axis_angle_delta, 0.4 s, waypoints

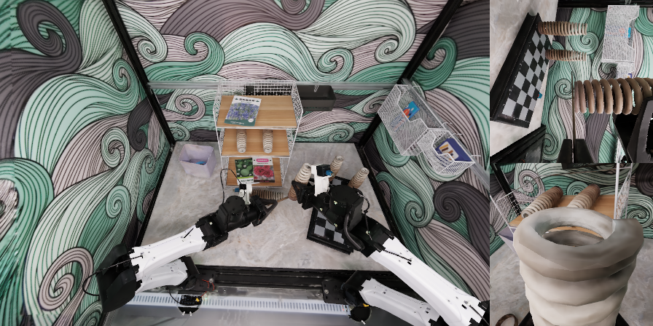R 282 -88 315, 82 50 -27, 47 -86 -19, 47. L 227 -2 248, 53 -82 -22, 14 -18 97, 3. Camera -101 60 897, 61 7 -79, 8 -100 -2

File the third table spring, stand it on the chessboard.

right position: 0.0 0.3 0.7; rotation: 0.59 -0.61 0.53 1.9; gripper: 2.2
left position: 2.9 -4.0 -0.1; rotation: -0.78 -0.43 0.45 1.0; gripper: 0.0
